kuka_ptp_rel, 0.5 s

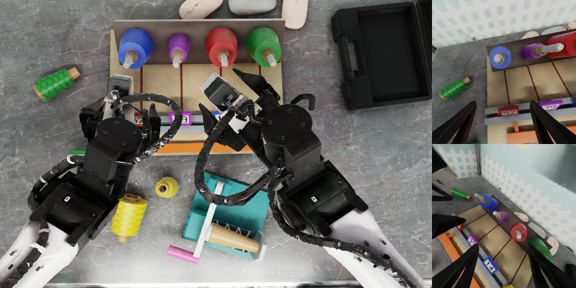R joints 31 96 63 5 -5 -18, 418 -33 191, 71 53 -46, 68 -69 25, 76. L joints -31 93 56 -6 -23 -10, 405 142 125, 78 1 -63, -10 -99 -14, 85. Camera 278 -4 719, 10 -3 -99, 0 -100 3

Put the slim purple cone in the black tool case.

R: PTP_REL {A1 6.58, A2 23.09, A3 26.41, A4 -8.83, A5 12.72, A6 -0.02}
R: GRIP(74.9)
L: PTP_REL {A1 7.95, A2 -4.32, A3 -6.70, A4 2.69, A5 3.47, A6 -0.03}
L: GRIP(85.8)
